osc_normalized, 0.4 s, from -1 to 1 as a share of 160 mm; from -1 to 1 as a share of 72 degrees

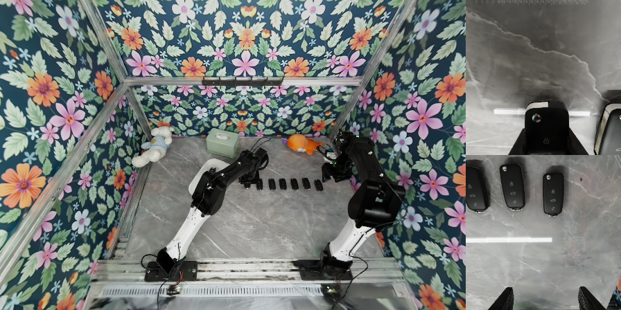R 330 -380 154, -2 0 -100, 0 -100 0, 54. L 399 -16 25, 16 2 -99, 2 -100 -2, 33. Camera -122 67 896, 63 -1 -78, -1 -100 0

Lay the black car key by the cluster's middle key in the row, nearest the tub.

[0.003, 0.004, -0.011, 0.001, 0.003, 0.000, -0.18, -0.009, 0.004, -0.010, 0.001, 0.001, 0.000, 0.65]
